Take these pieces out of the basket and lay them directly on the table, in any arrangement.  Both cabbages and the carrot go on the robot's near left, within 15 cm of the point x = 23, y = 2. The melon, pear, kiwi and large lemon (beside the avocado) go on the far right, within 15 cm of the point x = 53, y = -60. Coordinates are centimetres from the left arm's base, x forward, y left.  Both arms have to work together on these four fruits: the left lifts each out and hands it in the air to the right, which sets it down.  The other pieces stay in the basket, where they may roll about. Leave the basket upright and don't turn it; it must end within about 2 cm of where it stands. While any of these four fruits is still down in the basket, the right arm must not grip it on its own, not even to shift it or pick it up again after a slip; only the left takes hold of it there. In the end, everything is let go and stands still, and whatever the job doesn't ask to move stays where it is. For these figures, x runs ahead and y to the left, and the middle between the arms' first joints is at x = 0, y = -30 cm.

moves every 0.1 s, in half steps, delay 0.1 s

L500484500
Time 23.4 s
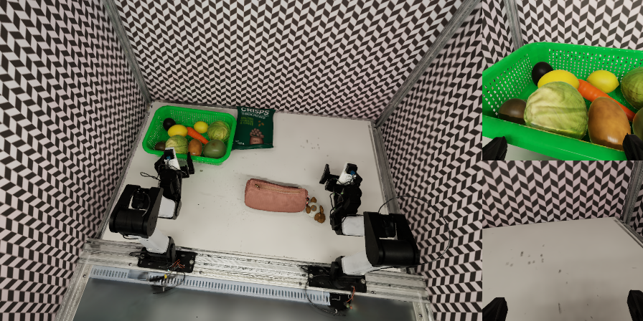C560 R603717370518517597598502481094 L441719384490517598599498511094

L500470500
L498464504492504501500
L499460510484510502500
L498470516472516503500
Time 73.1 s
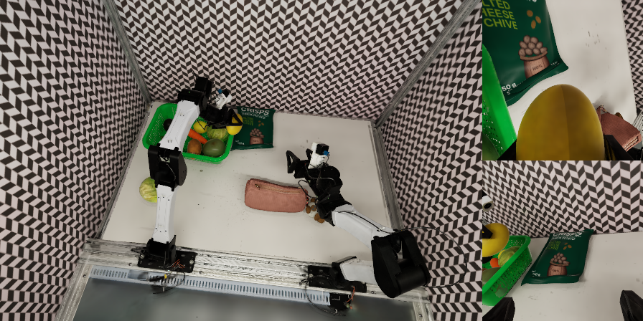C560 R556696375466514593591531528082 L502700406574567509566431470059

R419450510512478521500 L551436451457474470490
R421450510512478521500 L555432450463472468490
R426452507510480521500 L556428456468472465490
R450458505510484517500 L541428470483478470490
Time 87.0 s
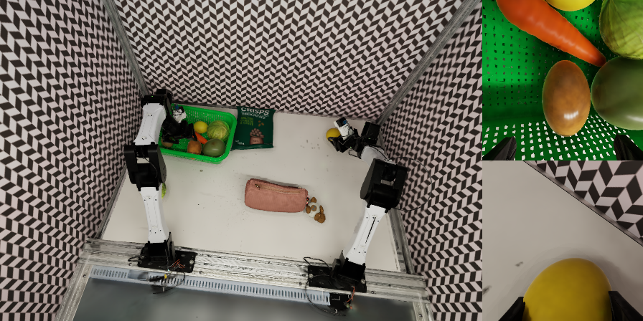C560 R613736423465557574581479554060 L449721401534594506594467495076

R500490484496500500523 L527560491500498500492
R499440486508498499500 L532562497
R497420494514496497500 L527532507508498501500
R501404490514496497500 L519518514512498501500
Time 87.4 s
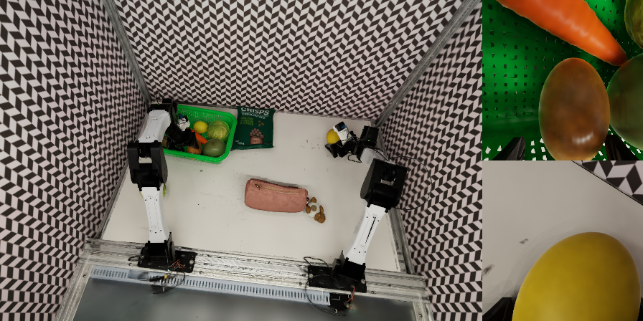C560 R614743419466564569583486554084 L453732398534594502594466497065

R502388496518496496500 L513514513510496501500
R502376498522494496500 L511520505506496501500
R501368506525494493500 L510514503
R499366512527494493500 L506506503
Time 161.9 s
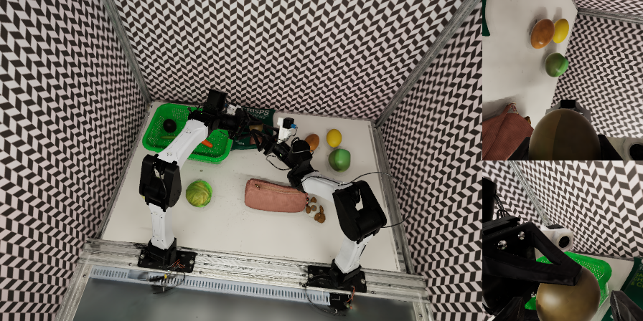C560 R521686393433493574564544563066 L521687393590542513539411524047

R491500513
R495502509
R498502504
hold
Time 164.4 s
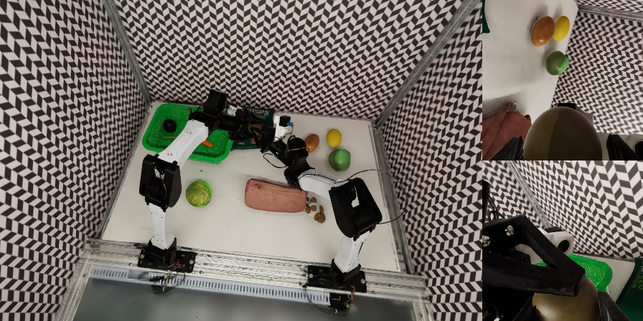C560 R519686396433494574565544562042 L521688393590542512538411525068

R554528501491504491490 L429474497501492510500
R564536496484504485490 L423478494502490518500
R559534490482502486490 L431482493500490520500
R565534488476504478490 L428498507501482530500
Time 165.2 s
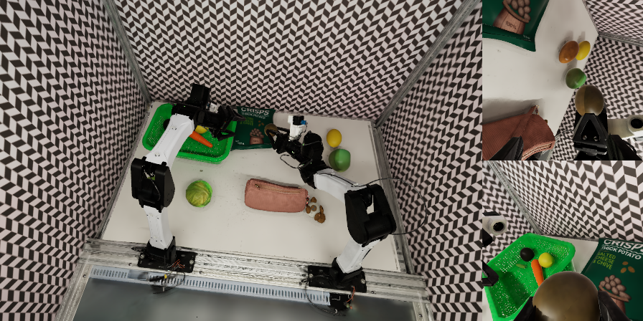C560 R536694397438515577575541552042 L503688396578558522550420534068

R572572475452508461490 L425550530493466553500
R574562477454508460490 L423566530491464555500
R576552474456510460490 L423576532487464556500
R580550472456510460490 L423578532485462556500
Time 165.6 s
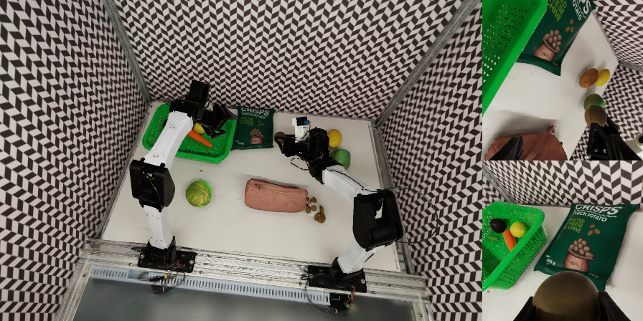C560 R545703395446542573583536542042 L495692400560573532561432541068

R581550468456510460490 L425574532485462554500
R583554468456510458490 L422570528485462556500
R583560466454510458490 L426568525485464556500
R583570466452512459490 L426568523485464556500
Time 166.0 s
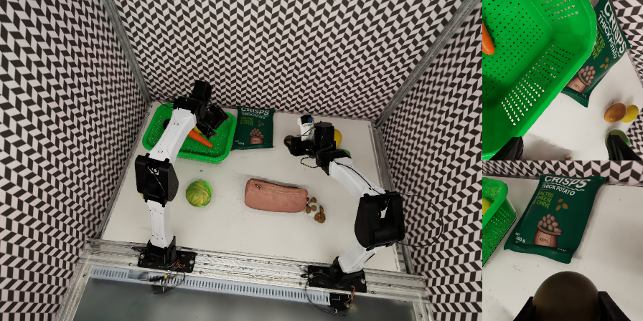C560 R556707394458562567591526533042 L486700405537586536567449554068

R585584463447512457490 L424570520485464556500
R586592459446512457490 L419570518483462556500
R588588457446512457490 L419570516484462558500
R588586455447512457490 L421570514483464556500
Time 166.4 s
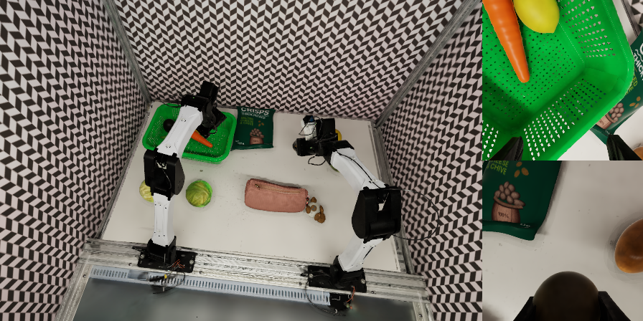C560 R566715394475580555596513525042 L478709410511593536567466566068

R588584455447512457490 L423572510481466556500
R580584456452512461490 L430566503483472550500
R572580457456510466490 L441556496482476544500
R562568456463510472490 L448546487483482536500
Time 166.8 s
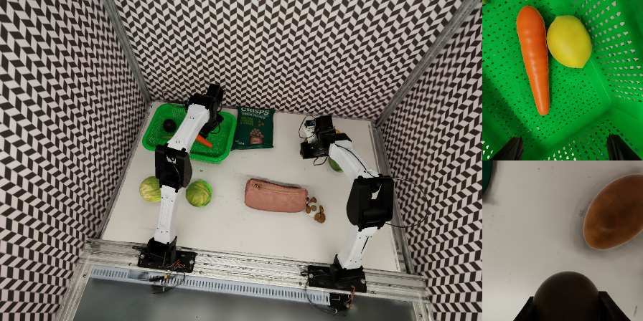C560 R576726392492592539598500519042 L471718414488594531562483576068

R548548461472508479490 L459532488487486529500
R539538468478506484490 L466522483488490523500
R531534473483506488490 L472516485490494519500
R528534477483506490490 L477514486492496517500
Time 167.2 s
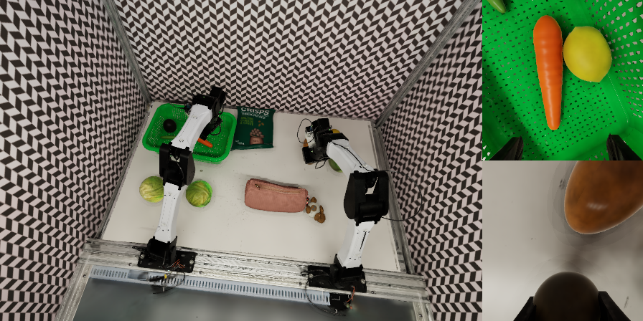C560 R581733389502595530598493517042 L468721415480594528559489580068

R526534477483506490490 L479514486492496517500
R526532477485504491490 L479514488491496515500
R524528476485504491490 L479514486491496515500
R524526476485504491490 L483514488491496513500
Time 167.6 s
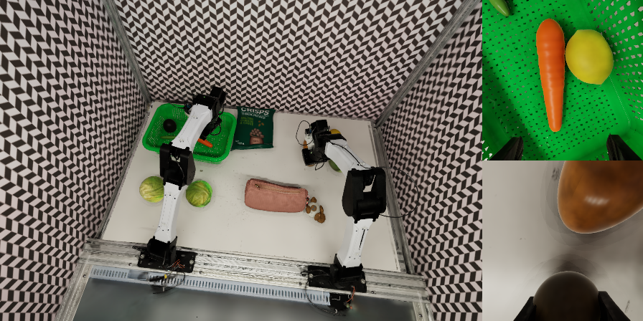C560 R582737389505596528598490517042 L467722414477594527559491580068

R524530476485506493490 L487510491493498509500
R522526476485504493490 L493506495496500504500
R520518478487504495490 L496500496
R518514478489504495490
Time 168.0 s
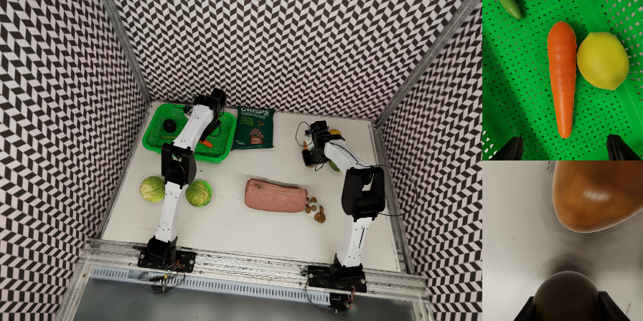C560 R583739389506596526598489517042 L466723413473593524558496581068

R516512478489504495490
R516512478489504495490
R516512478490504497490 L500494500
R514512479490504497490 L502492502
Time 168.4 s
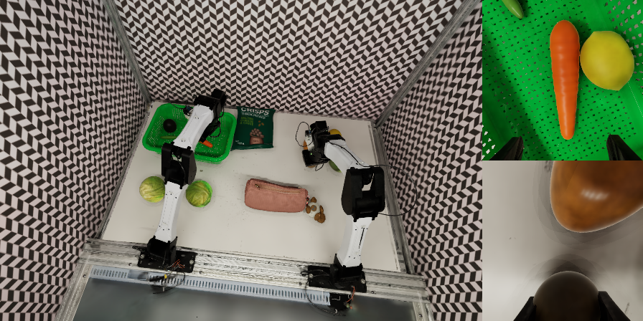C560 R583739389507596526598488517042 L465724413472593522558498581068

R512512481492504497490 L502490504
R507510485492502499490 L500490502
R503508488494502499490 L502490502
R503508488494502499490 L502490502
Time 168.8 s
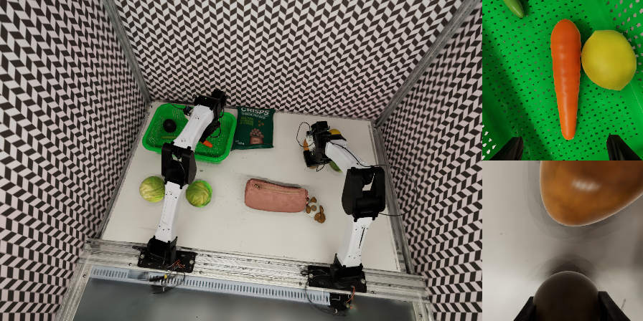C560 R585739388508597524598488516042 L465725413472593522558498581068

R503508490 L502490502
R503508490 L502490502
R503508490 L502490502
R501508492 L502490502
R501508492 L502492502
R501508492 L502496502
R501506492
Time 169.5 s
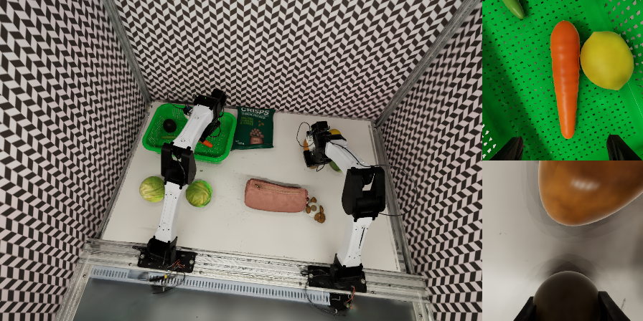C560 R585739388508597524598488516042 L465724413472593523558497581068

R501506492
R501506492496500500526 L499514506502498500477
R501508492496500500526 L495530511502496500477
R499484488496500500523 L489552515502496500487
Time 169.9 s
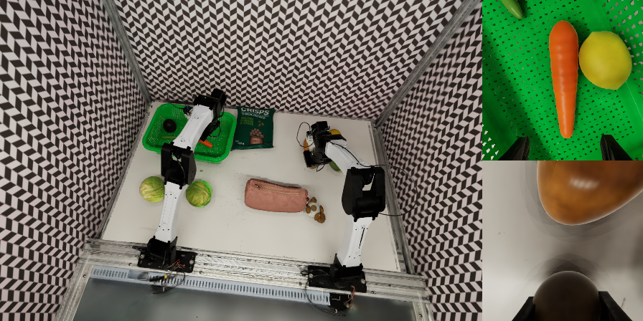C560 R585740387509597522598488515055 L466724413473593524558496581051

R492450501 L485572516
R487420511510498503500 L480574518
R484402522516498502500 L478564520
R484396526520498504500 L480558518
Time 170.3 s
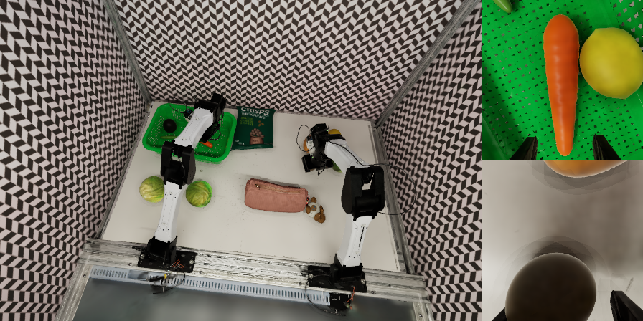C560 R586741381511599512598487516066 L465731415473593524558496581045

R484402524522498504500 L485558512
R484406524523498506500 L489556507
R482412526523498506500 L488556503494498501500
R481416528523498506500 L488558501492498503500
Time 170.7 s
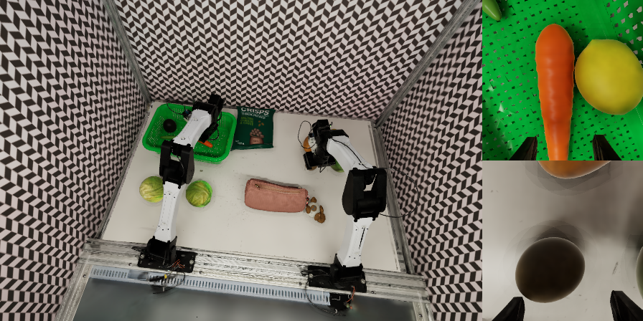C560 R586735381511599511598487516066 L463733418474593527558492581045

R481418528525498506500 L486562497490498503500
R481418528525498506500 L485566495488498503500
R479416528525496506500 L483570494488498503500
R479416530525496506500 L485574493486498503500
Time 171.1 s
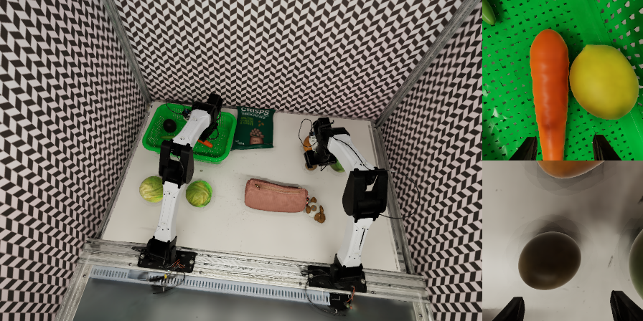C560 R586732380511599510598487515066 L463733419474592529557490581045

R479424530525496506500 L487572491486498503500
R481430530525496506500 L489566491486500503500
R481434530525496506500 L489562491488500503500
R481434532527496505500 L489562489488500503500
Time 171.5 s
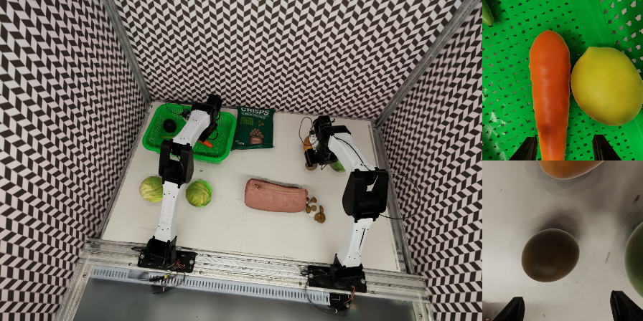C560 R586730380511599510598487515066 L462735419474592529557490581045

R481434534527496505500 L489562489486498503500
R481434534527496505500 L489558489486498503500
R483442530525496506500 L491548491488498503500
R486460523519498504500 L495532492492498503500
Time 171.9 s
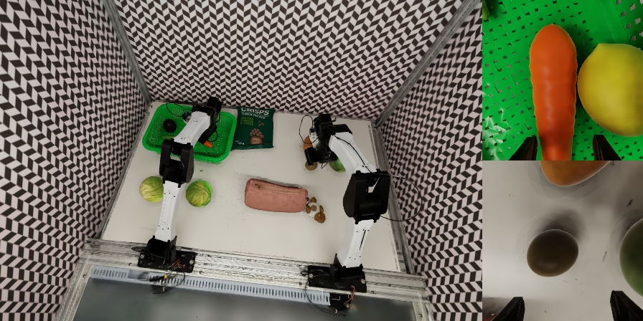C560 R585725382511598515598487515066 L461740419473593526557494582045

R491486513508498503500 L498512496
R495506509
R498512502
R498512502
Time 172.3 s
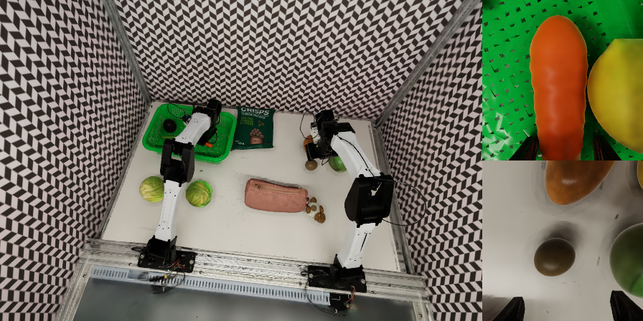C560 R584721384510597522598487515066 L461743418473593524557496582045

R500512500
R500512500
R500512500
R500512498
R502510500
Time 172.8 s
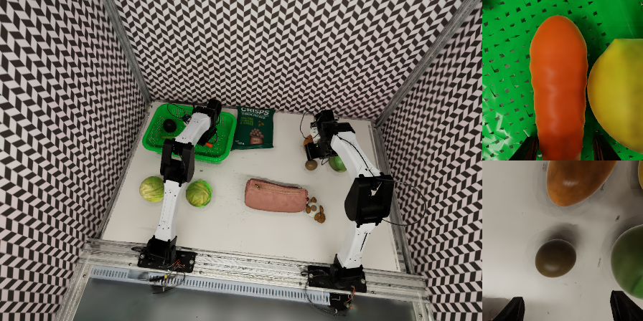C560 R584721384509597522598487515067 L461743418473593524557496582045

R502506498
R500504500
hold
R500500500
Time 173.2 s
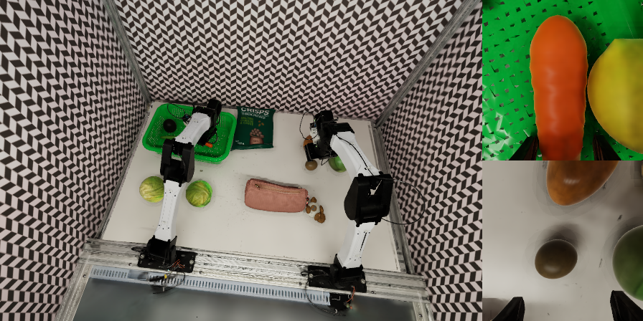C560 R584722384509597521598487515067 L461743418473593524557496582045

hold
L500500500500500500460
L500500500500500500460
L502500500502500500474
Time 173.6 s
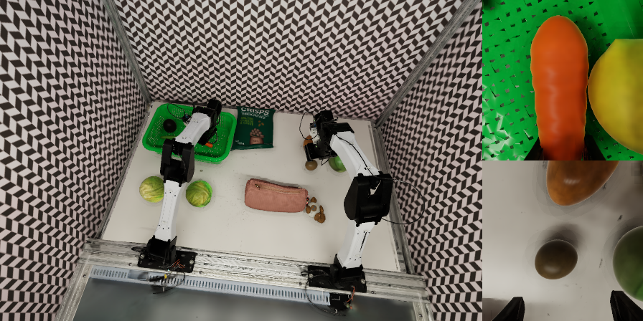C560 R584722384509597521598487515067 L461743418473593524557496582027

L500498500502500500475
L502500500500500500475
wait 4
L500478500
L500458500502500500490
L498424498506502499490
L498400496508504499490
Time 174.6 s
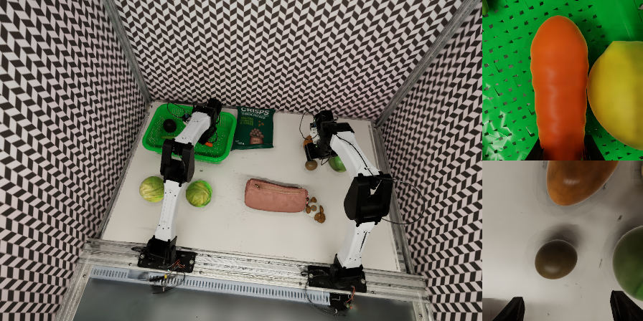C560 R584722384509597521598487515067 L461741418473593523557496582026

L497366486512510499490
L496330482518514498490
L497346486520514496490
L490356461518524496490
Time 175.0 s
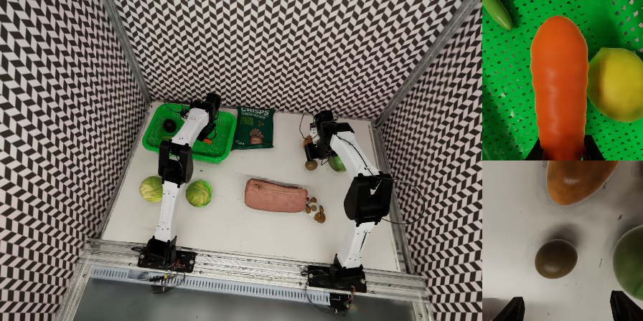C560 R584722384509597521598487515067 L460729416473593526559495581026

L485374433514534499490
L481406411508540499490
L486420419512542497490
L487434431514542495490
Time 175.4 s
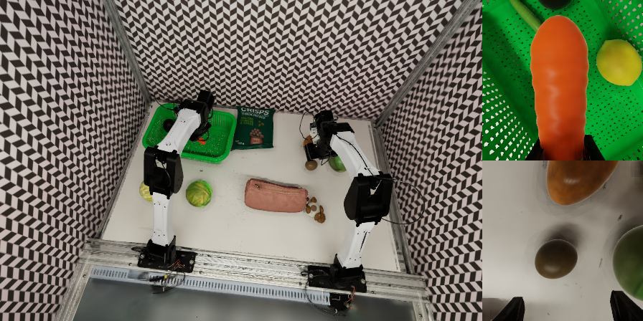C560 R584722384509597521598487515067 L457715404476592530569495572026

L494454462514532495490
L494464462512532495490
L493470452512534495490
L487474429508536495490
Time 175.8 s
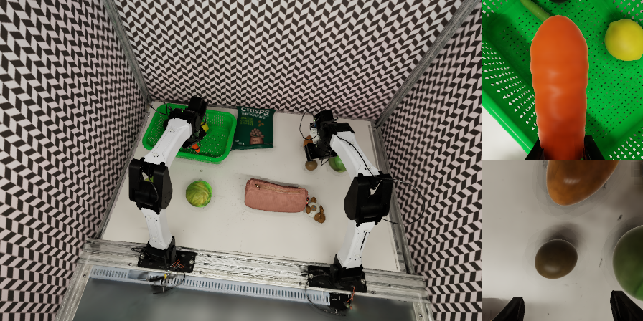C560 R584722384509597521598487515067 L455712393481592533579494561026

L491464453512528495490
L494462458514530495490
L495474452512532495490
L489484429508536495490
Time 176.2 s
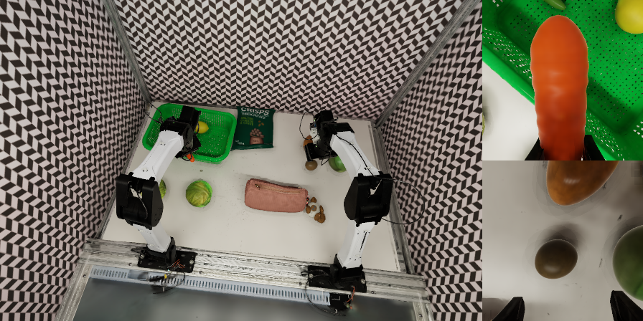C560 R584722384509597521598487515067 L452712383485593535586494551026

L493478450508528495490
L495474454510530495490
L495480446510534495490
L488490423506538495490
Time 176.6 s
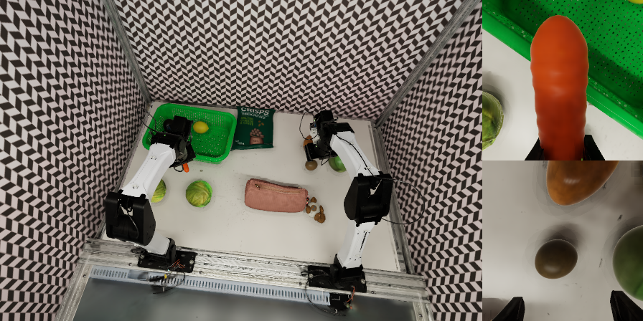C560 R584722384509597521598487515067 L449712372490593535591495540026

L495482446508530495490
L497486450508530495490
L496498442506534497490
L490510421502536498490
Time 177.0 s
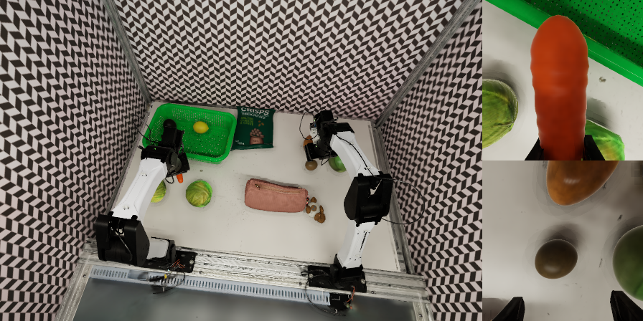C560 R584722384509597521598487515067 L446712362495593536596495529026

L496496444506530497490
L499504450506530495490
L499520448504532496490
L493536430504534498490
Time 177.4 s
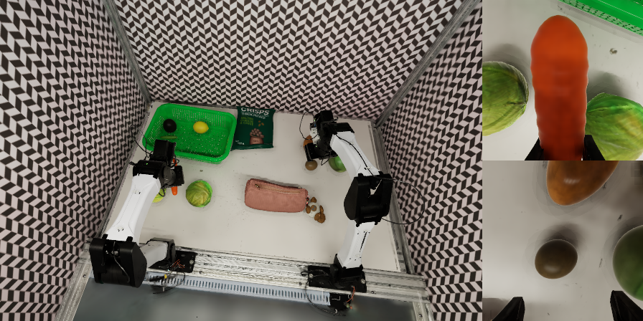C560 R584722384509597521598487515067 L444715351498594535598495517026

L499518454508528497490
L505524465510528495490
L505538473508526495490
L502558464506528495490
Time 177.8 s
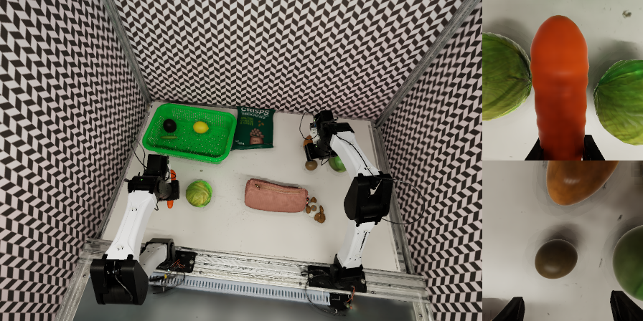C560 R584722384509597521598487515067 L441722341501595533600496508026

L503562474510526495490
L505554491516522494490
L509546505518520496490
L509532513518518496490
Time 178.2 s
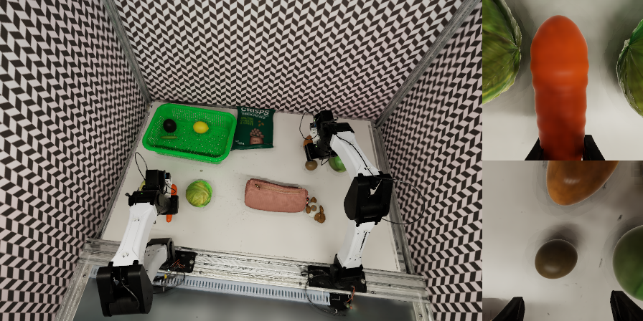C560 R584722384509597521598487515067 L440735333504596528600496500026

L510510521520514496490
L508506523520510494490
L508508523518508494490
L508512517516508494490
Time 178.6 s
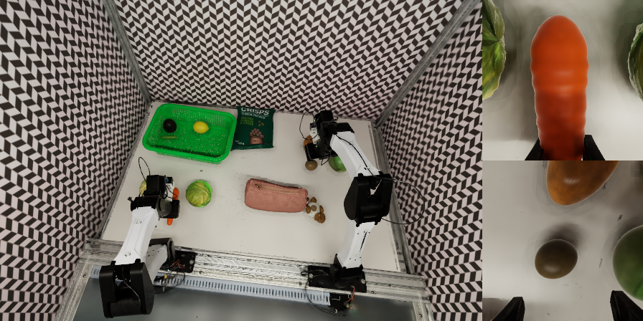C560 R584722384509597521598487515067 L440740332505596529600496496026

L510510517514508495490
L510508517514508495490
L510508517514508495490
L508508517514506495490
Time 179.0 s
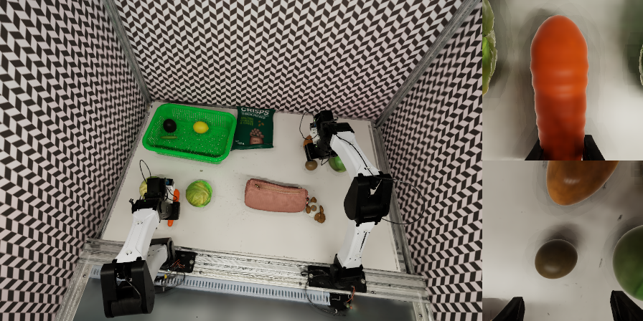C560 R584722384509597521598487515067 L440743332506595530600496495026

L508508515514506495490
L507504513512506495490
L509502509510506495490
L509500505506506495490
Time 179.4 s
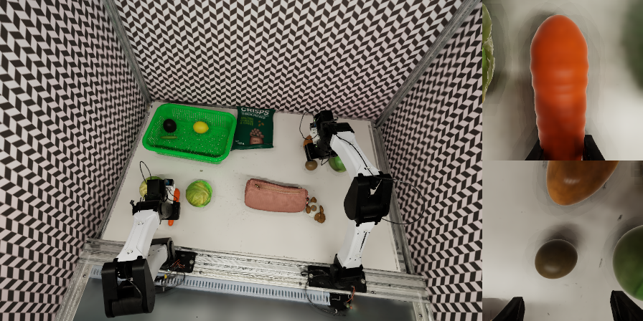C560 R584722384509597521598487515067 L440744334506594533600496495026

L511500505506506495490
L511498505506506495490
L509498505506506495490
L508498503504504496490
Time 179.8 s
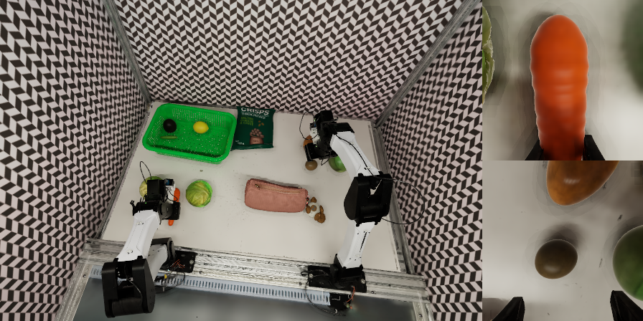C560 R584722384509597521598487515067 L440744334506594534600496494026

L508498501504504496490
L506498501
hold
hold
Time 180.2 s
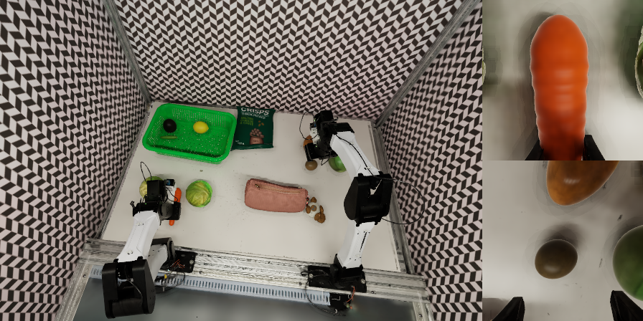C560 R584722384509597521598487515067 L441744334509593535599494492026

hold
hold
hold
L498500500500498502528
